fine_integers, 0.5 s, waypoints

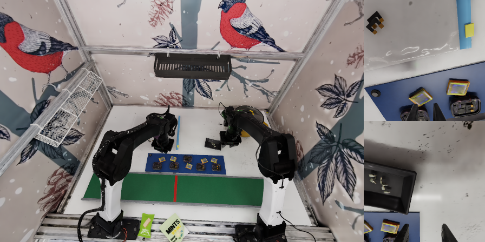R 396 -209 66, 2 0 -100, 2 -100 0, 34. L 351 131 57, 3 -2 -100, -24 -97 1, 19. Camera -82 29 809, 66 2 -75, 4 -100 1
39609,-20908,6637,31395,270,241,3435,35064,13095,5741,31069,-3720,417,1861

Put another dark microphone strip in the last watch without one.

41765,-15100,5280,31333,-191,-114,3400,40924,19519,4812,30091,-8931,-97,2414
